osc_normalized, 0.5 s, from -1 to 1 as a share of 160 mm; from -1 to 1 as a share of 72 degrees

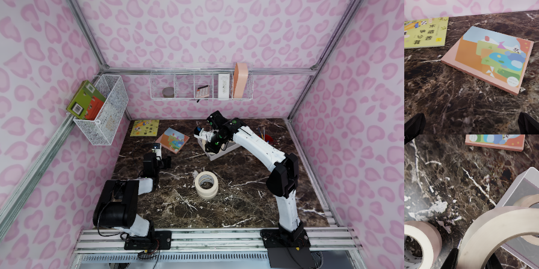R 375 28 169, 18 39 -90, 90 -43 -1, 26. L 398 292 74, 89 -1 -46, -4 -100 -6, 92. Camera -106 63 879, 63 0 -78, -1 -100 -1

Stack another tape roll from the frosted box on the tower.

[-0.765, 0.228, -0.109, 0.023, -0.008, 0.002, 0.52, 0.000, 0.000, 0.000, 0.000, 0.000, 0.000, -1.00]
